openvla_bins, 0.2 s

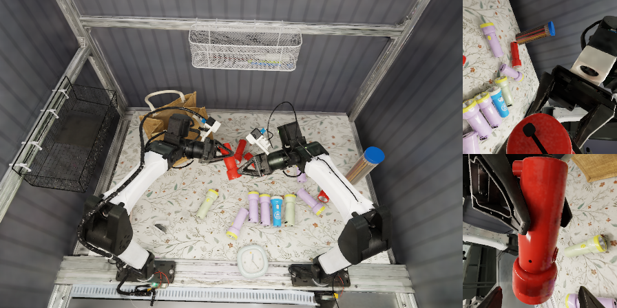R 42 51 801, -91 28 29, 29 -5 96, 64. L -11 3 815, 96 17 24, 27 -22 -94, 36. Camera 968, 0 -53 -85

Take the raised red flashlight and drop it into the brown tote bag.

136 126 142 130 145 117 182 111 121 116 135 120 127 1
